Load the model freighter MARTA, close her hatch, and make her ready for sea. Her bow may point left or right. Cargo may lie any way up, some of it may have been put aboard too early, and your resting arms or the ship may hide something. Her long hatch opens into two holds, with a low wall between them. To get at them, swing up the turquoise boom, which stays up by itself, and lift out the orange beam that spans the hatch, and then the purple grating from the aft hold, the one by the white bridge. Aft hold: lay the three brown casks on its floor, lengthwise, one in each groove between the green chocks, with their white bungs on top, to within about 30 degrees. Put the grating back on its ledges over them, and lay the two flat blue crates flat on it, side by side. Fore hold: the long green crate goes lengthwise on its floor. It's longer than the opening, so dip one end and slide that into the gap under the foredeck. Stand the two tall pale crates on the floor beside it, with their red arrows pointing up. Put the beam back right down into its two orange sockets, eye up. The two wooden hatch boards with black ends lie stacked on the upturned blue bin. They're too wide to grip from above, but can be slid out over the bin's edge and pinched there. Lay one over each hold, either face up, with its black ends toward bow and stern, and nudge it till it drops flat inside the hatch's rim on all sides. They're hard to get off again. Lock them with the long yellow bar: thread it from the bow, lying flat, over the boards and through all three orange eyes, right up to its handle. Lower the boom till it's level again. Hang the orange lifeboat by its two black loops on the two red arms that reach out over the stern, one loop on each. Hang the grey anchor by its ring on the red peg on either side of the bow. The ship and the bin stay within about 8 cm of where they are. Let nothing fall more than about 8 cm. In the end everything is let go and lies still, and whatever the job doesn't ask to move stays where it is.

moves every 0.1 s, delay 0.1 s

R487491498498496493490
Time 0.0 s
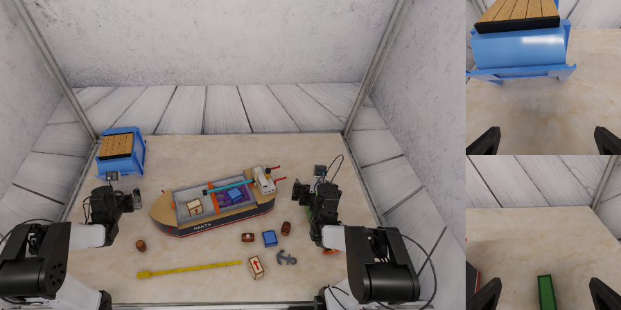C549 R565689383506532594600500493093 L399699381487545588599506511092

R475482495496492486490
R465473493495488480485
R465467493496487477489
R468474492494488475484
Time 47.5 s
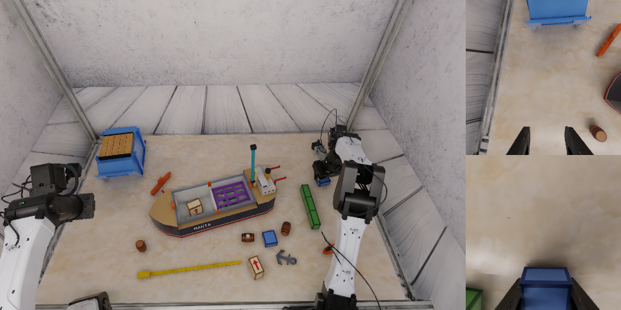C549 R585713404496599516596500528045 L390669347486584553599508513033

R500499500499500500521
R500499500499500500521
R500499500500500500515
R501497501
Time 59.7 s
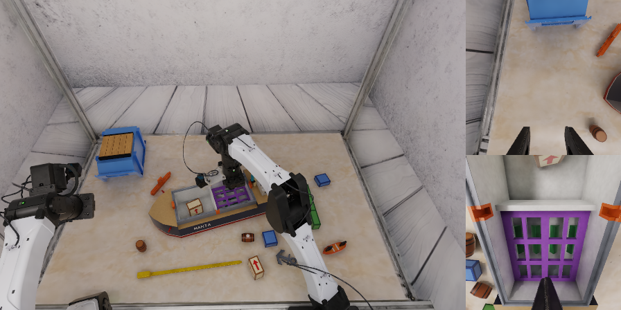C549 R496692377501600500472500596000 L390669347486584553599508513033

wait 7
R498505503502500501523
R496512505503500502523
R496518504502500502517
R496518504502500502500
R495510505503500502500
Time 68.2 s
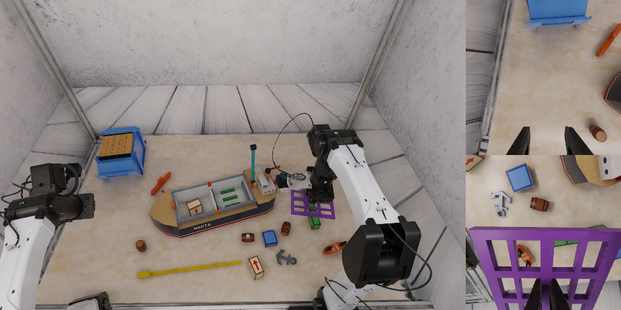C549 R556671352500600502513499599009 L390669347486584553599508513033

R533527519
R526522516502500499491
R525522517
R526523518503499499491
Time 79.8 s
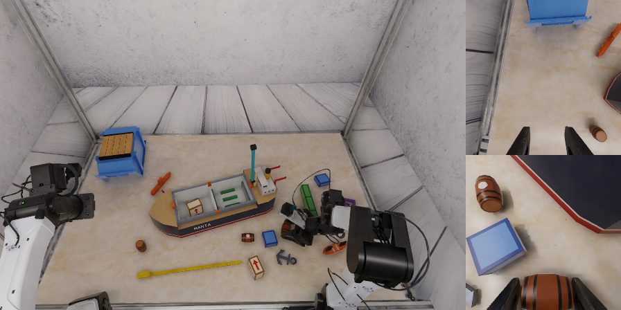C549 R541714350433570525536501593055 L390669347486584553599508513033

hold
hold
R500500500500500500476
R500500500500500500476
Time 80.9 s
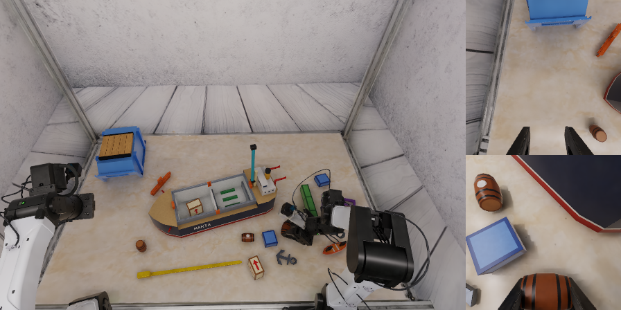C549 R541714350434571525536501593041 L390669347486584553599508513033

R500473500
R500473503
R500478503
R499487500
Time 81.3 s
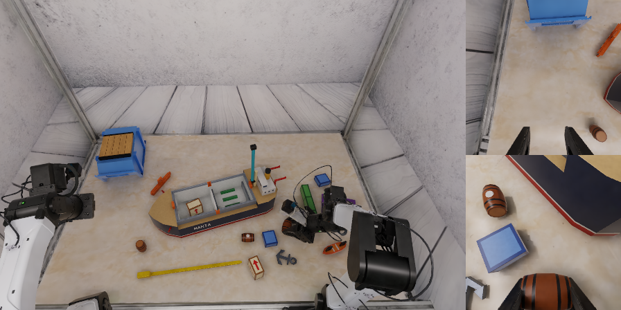C549 R541709350434571525536500593041 L390669347486584553599508513033

R499491500
R500491502
R500491504
R500491504
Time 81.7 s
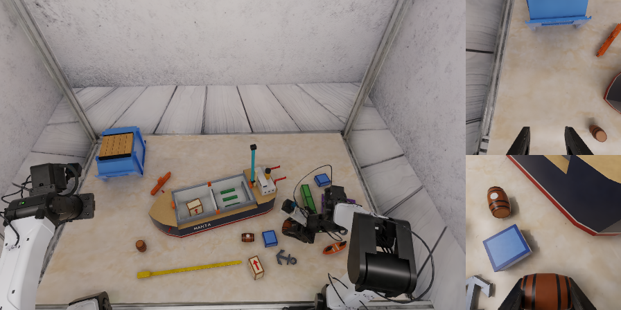C549 R541709349434571524536503593041 L390669347486584553599508513033

R500491505503500500490
R500492504
R500494502
R499497501
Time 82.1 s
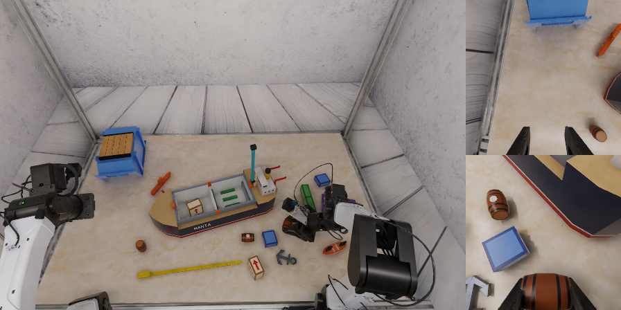C549 R541707350434571526536500593041 L390669347486584553599508513033

hold
hold
hold
R503500497494501495490
R506500494488502489490
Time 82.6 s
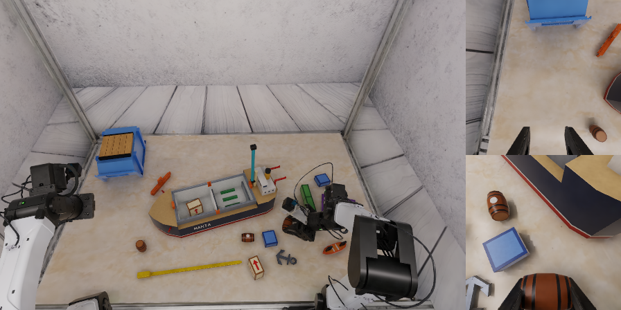C549 R541707350434571525536501593041 L390669347486584553599508513033

R509501491483502484490
R512503486480503480490
R514506482478504478490
R516507479478505476490
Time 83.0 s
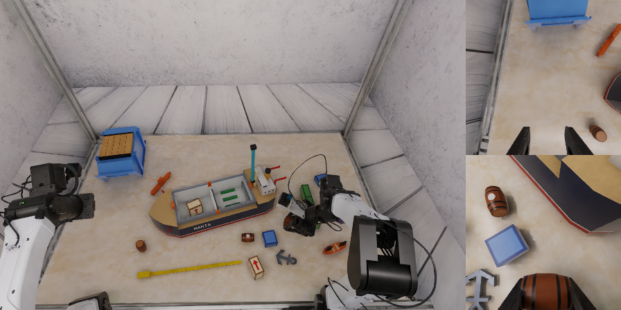C549 R542704350447583515537507593041 L390669347486584553599508513033

R517508479479505475490
R519508479480506474490
R520508480481506472490
R522508480482506471490
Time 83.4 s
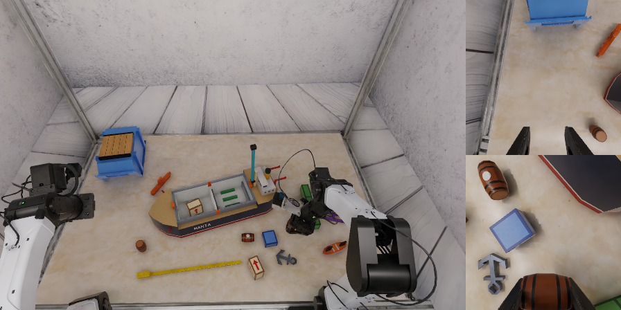C549 R545704346467594503542511590041 L390669347486584553599508513033

R523507481484505470490
R525506481486505469490
R525504483489504468490
R526503485491503467490
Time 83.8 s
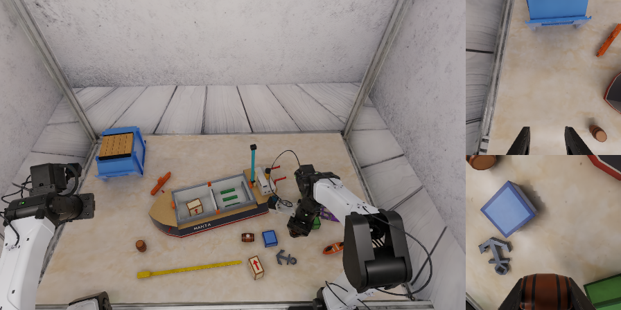C549 R548704343493600493547509588041 L390669347486584553599508513033

R522504487494502471490
R519506490495501475490
R515509492496501482490
R513511494497501487490
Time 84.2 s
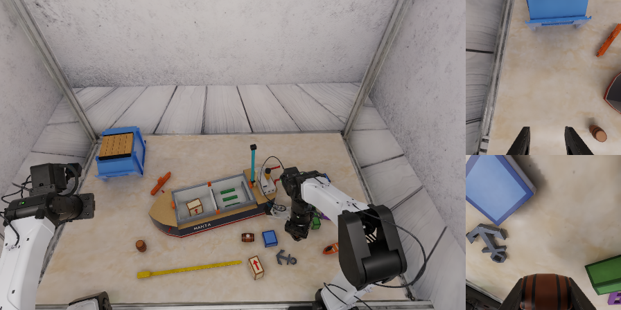C549 R551705341515598490548502588041 L390669347486584553599508513033

R512512496497501491490
R510514496497500494490
R508517495497500495490
R508518495497500495490
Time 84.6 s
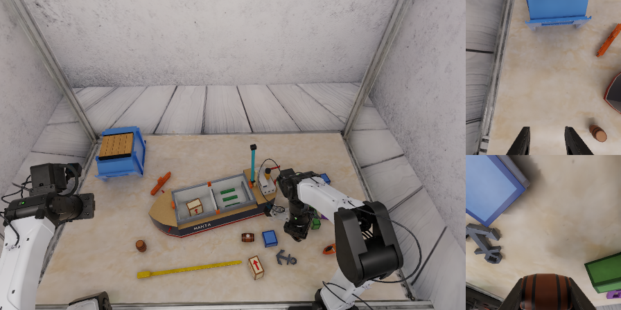C549 R552707341518598490549500587041 L390669347486584553599508513033

R508518495497500495490
R507518495498499496490
R507517494497499496490
R507517494497499496490
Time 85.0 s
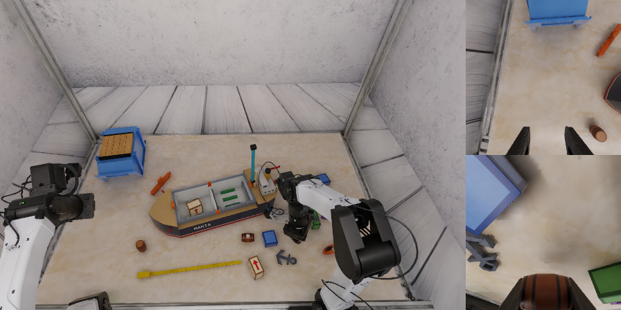C549 R552710340519598489549500587041 L390669347486584553599508513033

R507516495497499496490
R507515494497499496490
R507513494497499496490
R507512494497499496490
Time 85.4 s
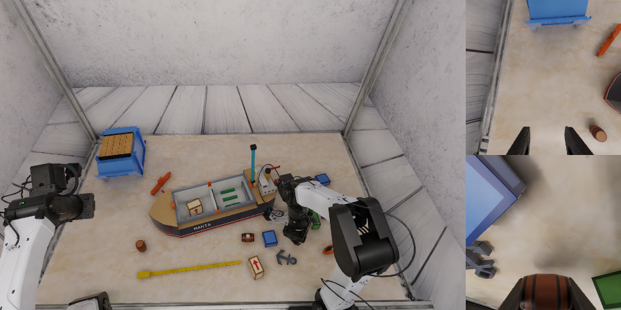C549 R552712340519598489549500587041 L390669347486584553599508513033

R507511494497499496490
R507510493497499496490
R507509493497499496490
R508508493496499496490
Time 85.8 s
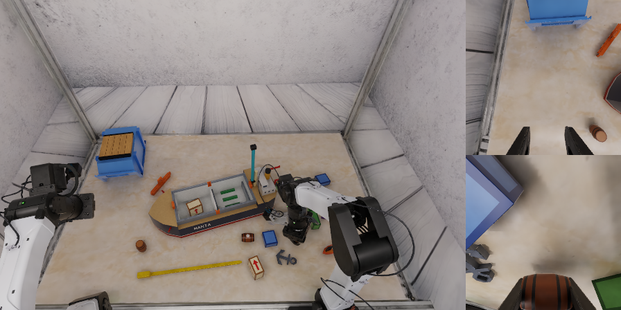C549 R552712341519598490549500587041 L390669347486584553599508513033

R508508493496499496490
R507507493497499496490
R505504495498499497490
R503501499
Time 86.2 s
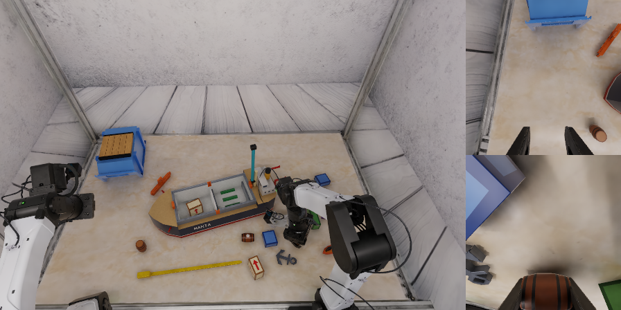C549 R553714339522597487549501587041 L390669347486584553599508513033

hold
hold
hold
hold
R499499501500500501521
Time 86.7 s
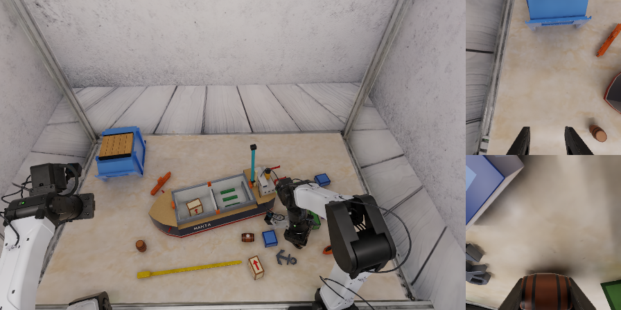C549 R554715339523596487549501587041 L390669347486584553599508513033

R499499501500500501521
R499499501500500501515
hold
hold
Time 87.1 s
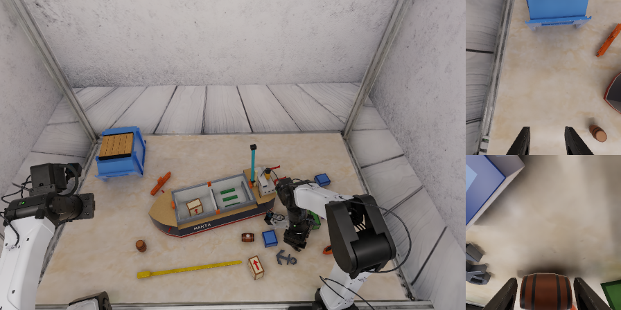C549 R554715339523596487548501587060 L390669347486584553599508513033

hold
R498494500
R498489499
R497480499
R496473499
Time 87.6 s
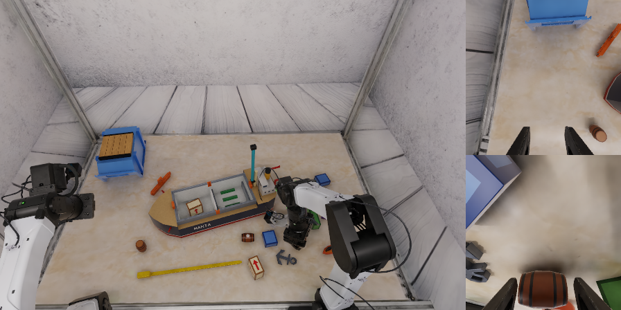C549 R553713340523596487548501588060 L390669347486584553599508513033

R496473498499500506500
R495475495498501511500
R498483492497502518500
R499488491498502523500
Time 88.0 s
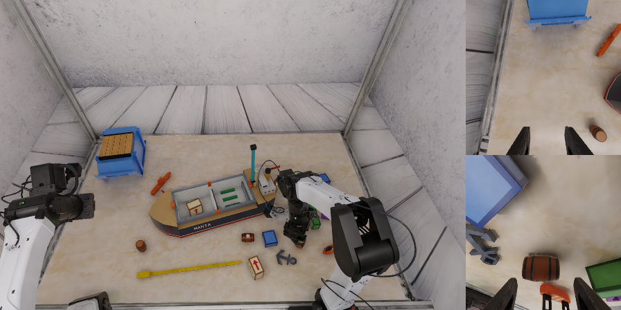C549 R552706341516598486549505587060 L390669347486584553599508513033

R499492492501502527500
R496493493503500529500
R494496492506499529500
R493497495509499530500
